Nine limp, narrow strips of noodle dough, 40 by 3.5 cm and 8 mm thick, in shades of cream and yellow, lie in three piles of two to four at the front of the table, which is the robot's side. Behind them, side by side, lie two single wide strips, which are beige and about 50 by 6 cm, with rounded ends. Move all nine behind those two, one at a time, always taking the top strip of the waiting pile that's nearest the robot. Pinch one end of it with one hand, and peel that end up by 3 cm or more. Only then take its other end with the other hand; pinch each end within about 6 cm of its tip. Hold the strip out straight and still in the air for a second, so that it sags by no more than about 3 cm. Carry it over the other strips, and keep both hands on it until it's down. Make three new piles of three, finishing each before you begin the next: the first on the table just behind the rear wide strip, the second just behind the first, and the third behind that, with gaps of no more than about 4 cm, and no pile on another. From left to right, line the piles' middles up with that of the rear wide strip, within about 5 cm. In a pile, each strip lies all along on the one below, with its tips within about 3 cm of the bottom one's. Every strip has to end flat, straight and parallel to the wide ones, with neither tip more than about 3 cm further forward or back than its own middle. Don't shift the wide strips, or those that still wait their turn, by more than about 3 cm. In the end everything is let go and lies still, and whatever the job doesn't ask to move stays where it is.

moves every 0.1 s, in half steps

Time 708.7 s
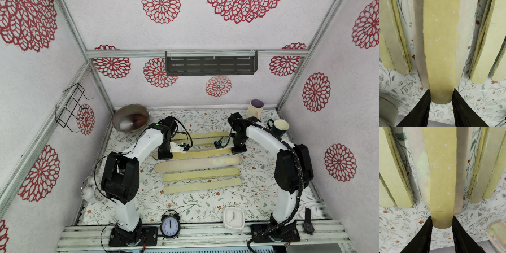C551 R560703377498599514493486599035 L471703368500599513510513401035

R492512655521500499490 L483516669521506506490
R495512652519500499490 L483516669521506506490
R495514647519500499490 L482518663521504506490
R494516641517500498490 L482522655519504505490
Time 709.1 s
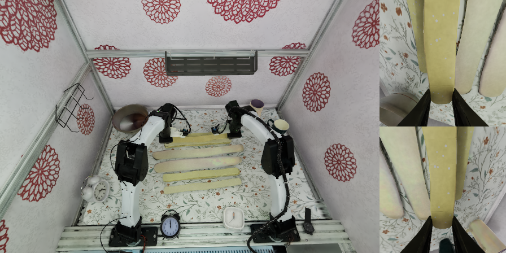C551 R559703402498597525493475597035 L470703394499597523508523403035

R495540612511500499490 L484544626514504504490
R495564590 L488568602507502504490
R498582549496500501490 L488586561499502502490
R499586529492500500490 L492588539496500501490
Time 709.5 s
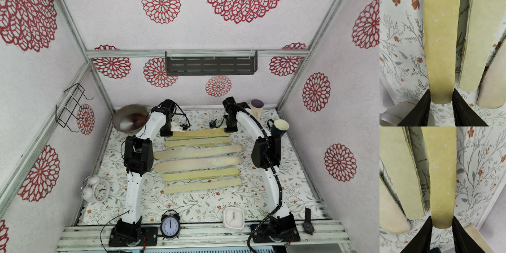C551 R559710414499596527493473596035 L469711406498597524506524403035

R499570512494500500490 L491572525496500501490
R498548514497500503490 L493554525
R498530516 L493536527
R498526516 L493528527505498497490
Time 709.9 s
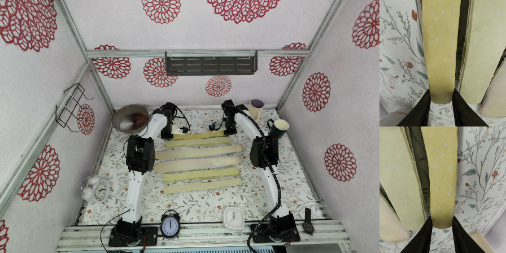C551 R559715413500597523492477597035 L469716406498598521505521402035

R498526516 L491526525
R498526516 L491526525505498497490
R498524516 L491526525505498497490
R498524516 L491526525505498497490
R498522514 L494524521
R497512512 L495516517
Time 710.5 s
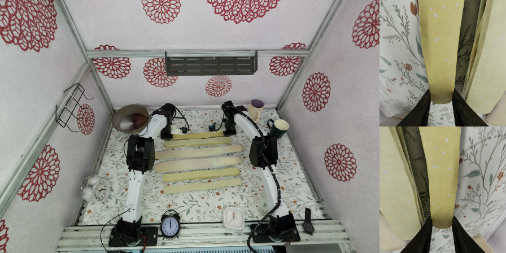C551 R559718414499597523493477597035 L468719408499598521505521402035

R498502508 L499504512
R498496506 L498498506
R499496504
hold
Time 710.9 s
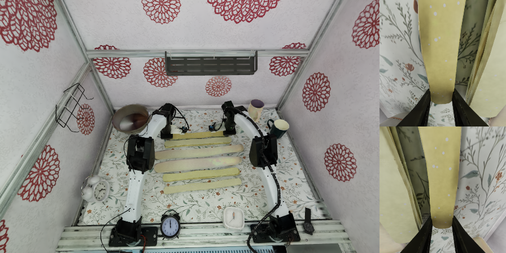C551 R559719415498597524493476597035 L468719409499597523506523403035

hold
hold
hold
R500498500500502500514 L499500498499500502514
R500498500500502500511 L499500498499498502511
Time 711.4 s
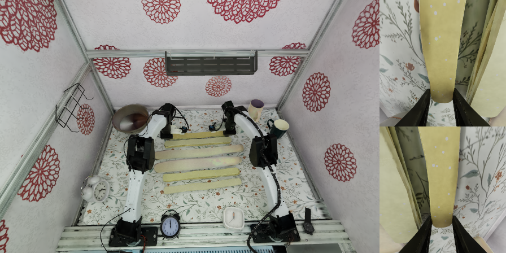C551 R560718416499597524493476597042 L467719409497597523506523403042

R500498500500500500507 L501500496499500502508
R485500494 L516500496
R473500491 L524502494499504496500
R475500491 L524502494497504495500
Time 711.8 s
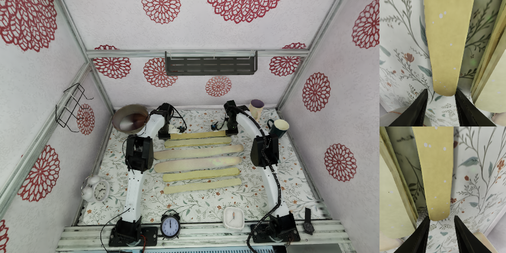C551 R563718417501597525495475597045 L464719410495597523507523403046

R479500492 L524500494499504496500
R481482493501496502500 L519482492
R486464492 L512464495503502497500
R492414490512498503500 L505414489511500497500
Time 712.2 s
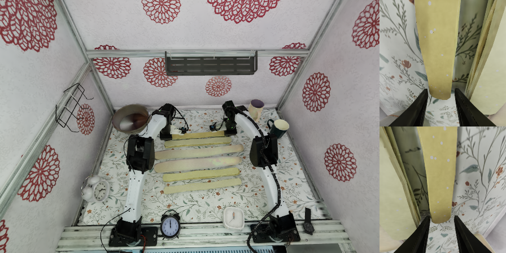C551 R560718416501597525493475597045 L467720408496598521505521402046

R497366487519500505500 L503366488521498497500
R501368434514500504500 L507362436516498496500
R501384385505498503500 L511380387509496496500
R503430339492498500500 L513428340495494497500
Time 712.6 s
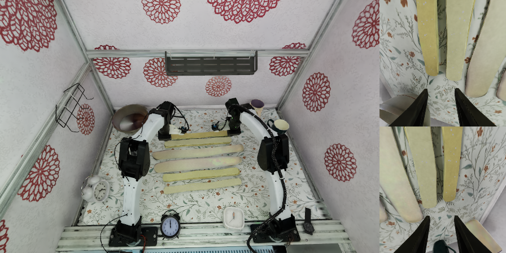C551 R561703403500597525492475596045 L468705395497597523505523403046

R502464333485498500500 L514464330486494496500
R504488334484498500500 L514484330482492497500
R507496330479498501500 L512490329480490497500
R508490328481500501500 L512486327483488495500
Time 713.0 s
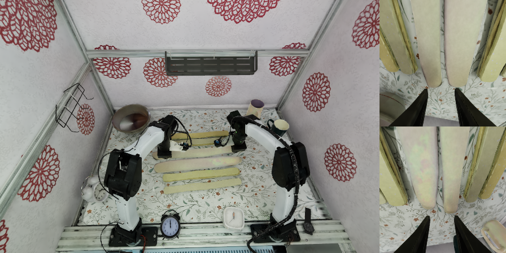C551 R562703374502599513489487599045 L470704365495599511505511401046

R506484328481500501500 L513482324483488494500
R502488333482500504500 L515484330484488492500
R501496337482500504500 L522490338486488490500
R500530374488502505500 L521524381490488489500
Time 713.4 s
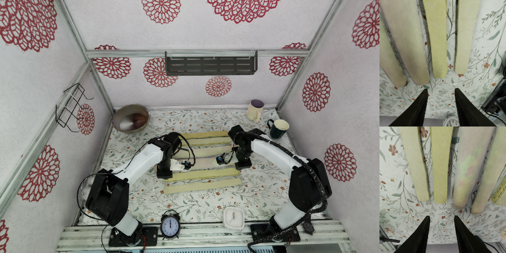C551 R562702349501600505486495599045 L473703338497600503506503400046

R499562409492504506500 L517556418494488490500
R503568447493506502500 L505564458495488495500
R504558470494506500500 L501554482497490497500
R498528491 L506524502503492495500
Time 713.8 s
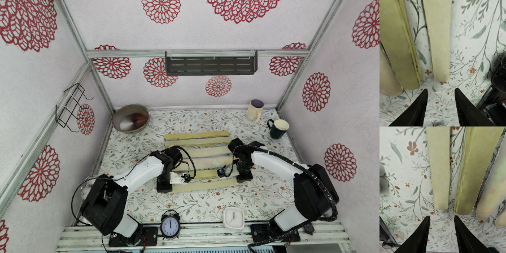C551 R563711339502600500487500599045 L472713327497600497509497400046

R497516495 L509510506503494495500
R500512492 L509502506503496497500
R503510488 L507500506
R504510486 L505500503
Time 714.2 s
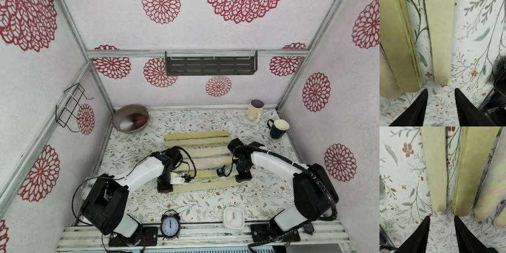C551 R562711340501600502488498599045 L473714328498600498510498401046

R504510486 L503500503
R503508488 L503498503
R502504492
R502502494
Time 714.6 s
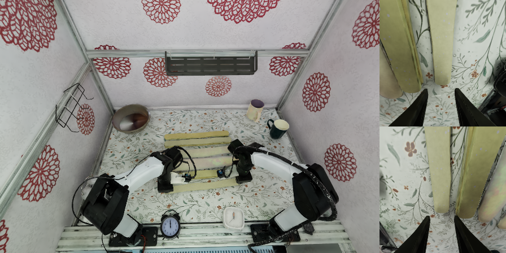C551 R562713339501600500488500599045 L473714328498600498511498401046

hold
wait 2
L505506503503500497500
L511514507505500497500
L509528504
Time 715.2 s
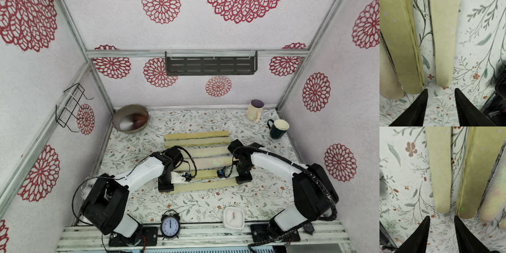C551 R562713338501600500488501599045 L474714329500600500511500401046

L504538499
L499540496
L497536495
L499528498
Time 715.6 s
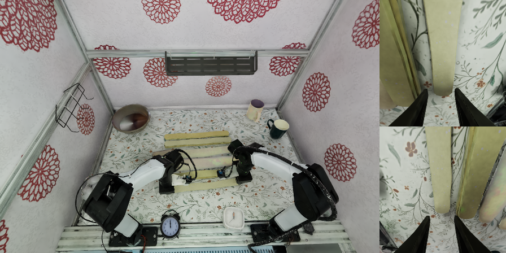C551 R562713338501600500488501599045 L474720328500600499511499401046

L499524498500500500500
L497518497
L495516495498500501500
L496512493
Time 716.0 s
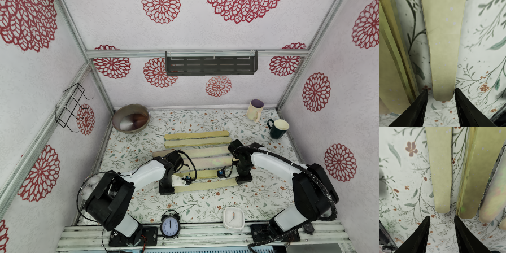C551 R562713338501600499488501599045 L474722328500600500511500401046

L495510495
L495508495
L496506493
L496506493
L496506493
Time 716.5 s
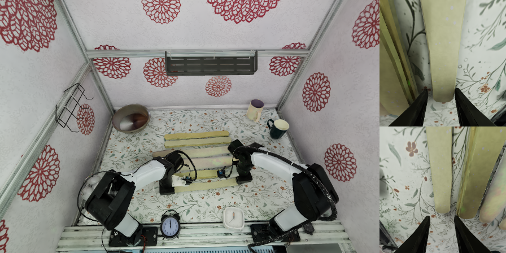C551 R563713338501600499488501599045 L474722328500600499511499401046

L495506495
L497504495
hold
hold
hold
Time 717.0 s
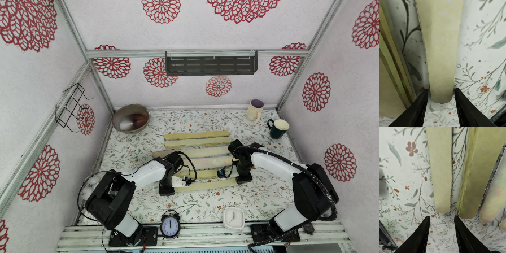C551 R563713338501600499488501599045 L474723327499600499511499401046

L500500500500500500482
L500500500500500500482
L500500500500500500491
L500500500500500500493
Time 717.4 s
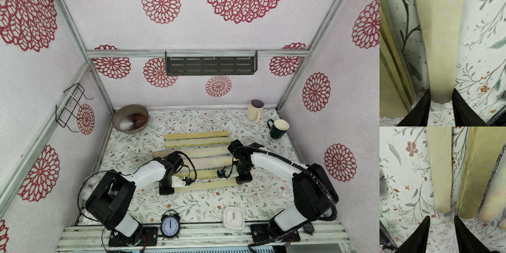C551 R563713338501600499488501599045 L474723327499600499511499401035

L500500500500500500493
L500500500500500500493
L495488495497500503490
L493478488495500505490
R499508504503500503500 L499456489495500505490
R498516508 L508436494
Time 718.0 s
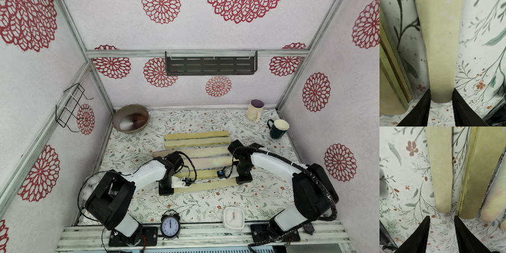C551 R563713338502600499488501599045 L474721326497600496511496401035

R497526510505498503500 L521430506502502499490
R494530515507498504500 L529432514507500496490
R495534513 L520452511505500495490
R495532511503500503500 L511468507
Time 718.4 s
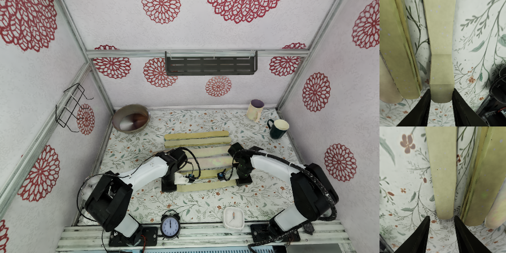C551 R563717337501600500488500599045 L477714328498600497510497401035

R495530511502500501500 L503478505
R496528509 L501480502
R498522506498500499500 L501480504
R499518504 L501480504
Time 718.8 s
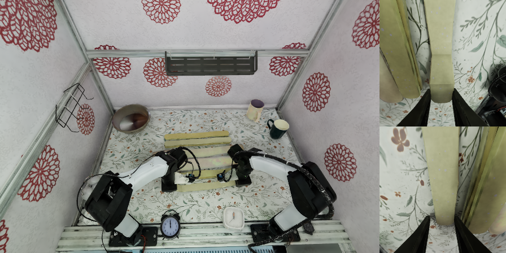C551 R563720337501600500488500599045 L477714327498600497510497401035

R498514506 L501482504
R498512506 L501486502
R498510506 L499492502
R499510504
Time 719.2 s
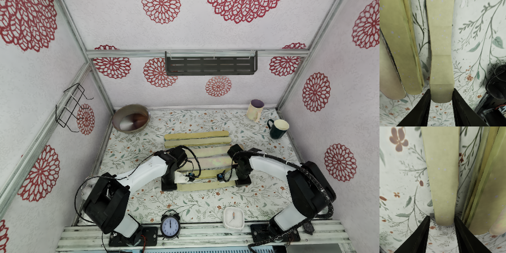C551 R563720338501600500488500599045 L478712328499600498510498401035

R499510504
R499508504
R499506504
hold
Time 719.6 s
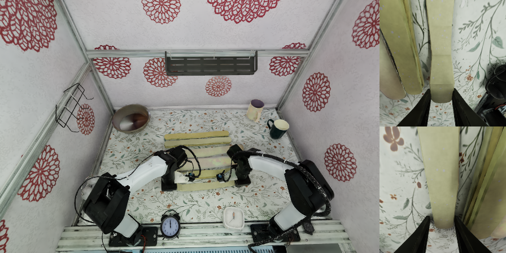C551 R563722338501600500488500599045 L478712328499600498510498401035

hold
hold
hold
hold
R501500498500498500482
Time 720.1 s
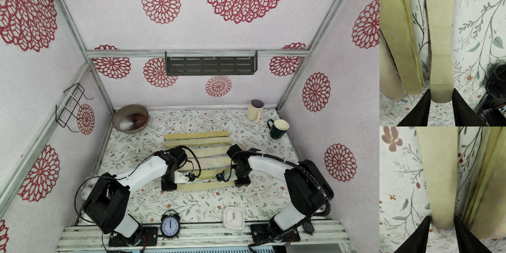C551 R563722338501600500488500599041 L478712328499600498510498401035

R501500498500498500482
R501500498500500500491
R501500498500500500492
R501500498500500500492
R501500498500500500492
R506486491497500497490 L494496498499500502490
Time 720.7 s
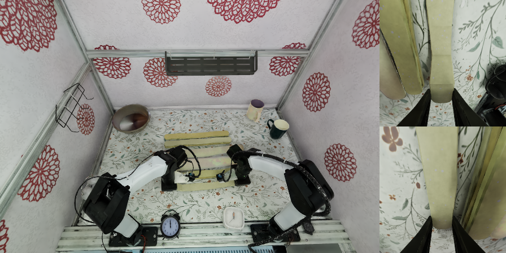C551 R563722338501600500488500599035 L478711328499600498510498401035

R511474482491500496490 L489490493497500503490
R513444481491502496490 L481480493
R515416483493502496490 L475470491
R507400496 L473466493
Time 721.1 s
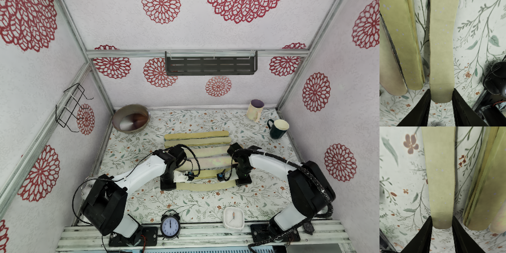C551 R563716337501600496488504599035 L477708328500600498511498401035

R510400501502502499490 L471468492
R512422503503502497490 L475478493497502503490
R511442505505502497490 L479486494
R514460504 L485492494
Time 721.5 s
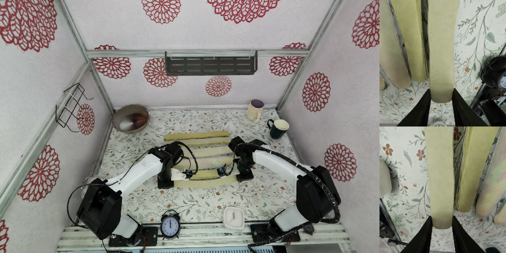C551 R562707338500600498488502599035 L475705328500600499512499401035

R514470504505504497490 L487496493
R514474504505504497490 L487498493
R513474505505504497490 L487500493
R513476505505504497490 L487500493
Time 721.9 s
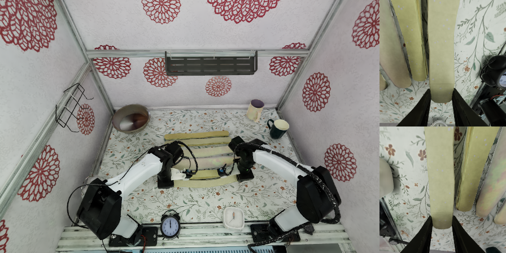C551 R562706337500600497488503599035 L475704328500600499511499401035

R513476507505502497490 L487500493
R511478507505502497490 L489500493
R509486504 L491500494
R508496502 L493502496
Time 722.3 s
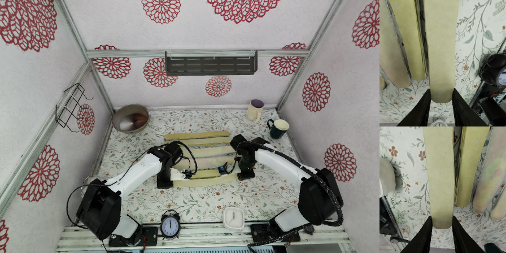C551 R562703338499600499489501599035 L474704328500600498511498401035

R508500502 L495502497
R508502502 L497502497
R506502502 L497502497
R506502502 L497502497
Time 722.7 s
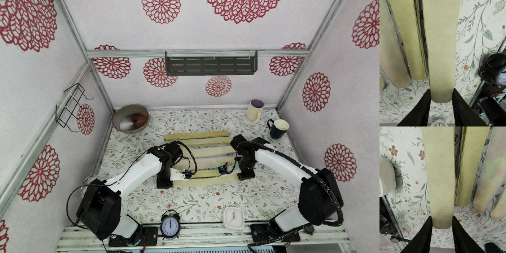C551 R562703338499600499489501599035 L474704328500600498510498401035

R506502502 L497502497
R504502501 L497502497
R504502501 L497502497
R504502501 L497502497
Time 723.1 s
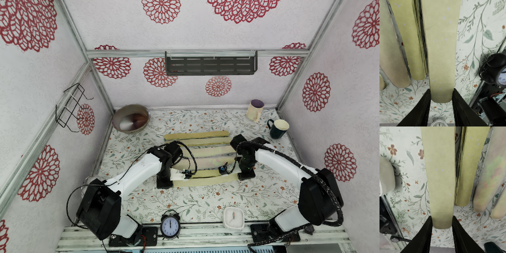C551 R563703338500600499489501599035 L474704328500600498510498401035

L497502497
L497502497
L497502497
L497502497
L497502497
L497502497
R500500516504500501490 L496502514504500501490
R498500531506500502490 L498502531506500500490
R495500567510502501490 L496502569510500501490
R493500599514502502490 L494500604514502502490
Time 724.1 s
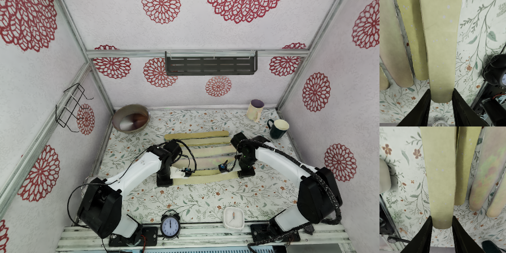C551 R563702342499600501489499599035 L474704332501600500511499401035

R490504632518502501490 L490502640520502503490
R490504648520500501490 L487502660524506504490
R490502659523500500490 L485502670526506505490
R490502663523500500490 L483500675526508505490
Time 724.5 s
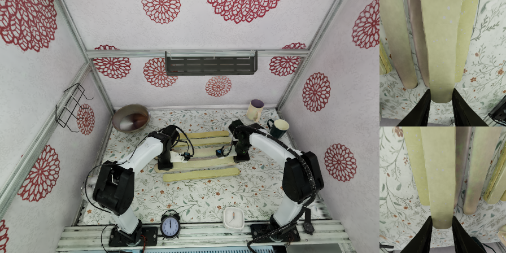C551 R562702361499600508491492599035 L473704351501600506512506401035

R491504661522500502490 L483500675525508507490
R491504659522500502490 L481500675525508507490
R492506655520502501490 L481502675525506507490
R491508655520502501490 L478504672525506507490
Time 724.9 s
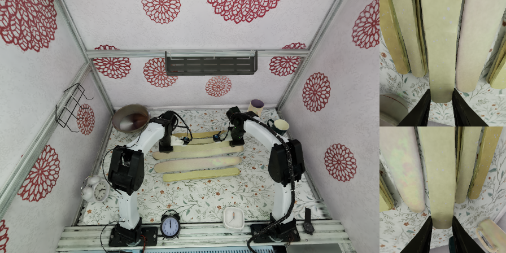C551 R560702388500598520492480598035 L471704379500599516509516402035

R492510649518502503490 L479504668525504507490
R492512641516502502490 L478504664523504506490
R494532618510500503490 L481524638517504505490
R494554595505500503490 L482544615514504504490
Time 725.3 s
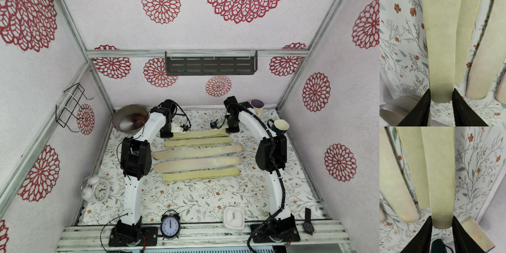C551 R559703410500596529493471595035 L470705402499597525507525403035

R494572556497500503490 L485564575506502502490
R496580530493500504490 L487570548499502502490
R498564516493500504490 L489556534
R498546516497500505490 L489540534504500499490
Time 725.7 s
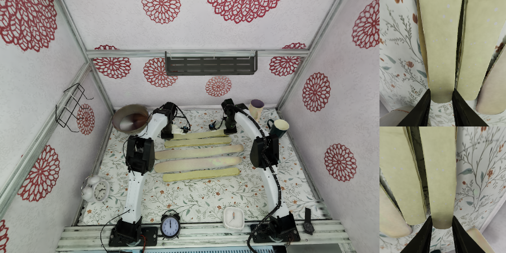C551 R559713413502597524492476597035 L470715405498598521505521402035

R497530518500502506490 L489522534507498498490
R495522517502502507490 L489516534509498498490
R495518517502502507490 L489514534509498498490
R495518517502502507490 L489512532509498498490
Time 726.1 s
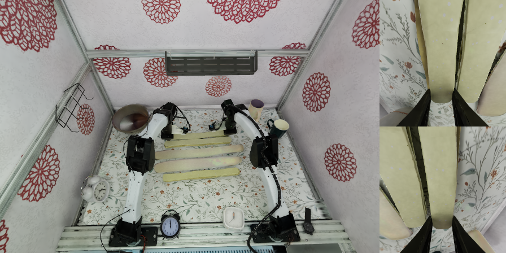C551 R559714413502597524492477597035 L470716405498598520505520402035

R497518518502502507490 L489512532509498498490
R495518517502502507490 L489512532509498498490
R495516517502502507490 L490512529509498498490
R496510514502500507490 L494506521507498498490
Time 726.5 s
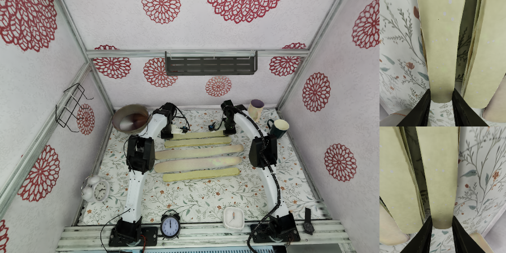C551 R558716414500597524492476597035 L469717408498597522505522403035

R499502510503500505490 L496500514
R501498504 L498498508
L499500504
hold
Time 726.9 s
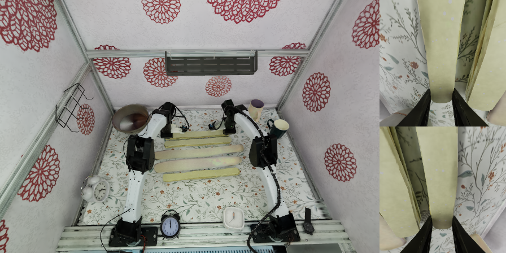C551 R558716416498597526493474596035 L468717409499597524506524403035

R502500494
R502500494
R502500494
R502498494
R502498494
R502498494
R502498494
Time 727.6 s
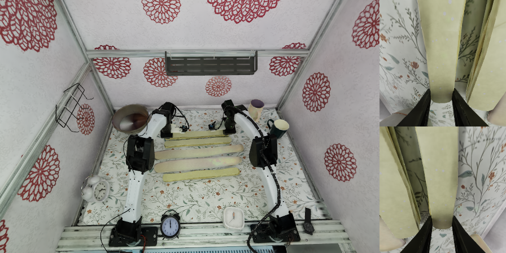C551 R558716416498597526493474596035 L468717409499597524506524403035

R502498494498500499514 L501502498500500500514
R501498496498500499511 L501500498500500500511
R499496498500500500507 L501502498500500500508
R482496497 L519502497
